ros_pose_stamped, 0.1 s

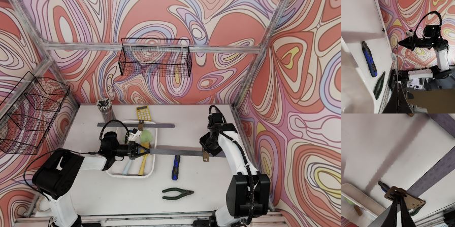R 325 -288 149, 19 8 -98, -80 -57 -20, 8. L 317 8 152, -1 -100 -8, -19 -8 98, 2. Camera -77 -74 910, 64 -4 -76, -3 -100 3
right_pose: {position: {x: 0.3245, y: -0.2881, z: 0.1494}, orientation: {x: -0.884, y: 0.456, z: -0.066, w: 0.077}}
right_gripper: {position: 0.0079}
left_pose: {position: {x: 0.3169, y: 0.0079, z: 0.1522}, orientation: {x: 0.731, y: -0.072, z: 0.060, w: 0.676}}
left_gripper: {position: 0.0015}

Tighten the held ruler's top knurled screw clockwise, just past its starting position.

right_pose: {position: {x: 0.3255, y: -0.2897, z: 0.1532}, orientation: {x: -0.885, y: 0.453, z: -0.080, w: 0.077}}
right_gripper: {position: 0.0000}
left_pose: {position: {x: 0.3180, y: 0.0080, z: 0.1540}, orientation: {x: 0.731, y: -0.070, z: 0.065, w: 0.676}}
left_gripper: {position: 0.0000}
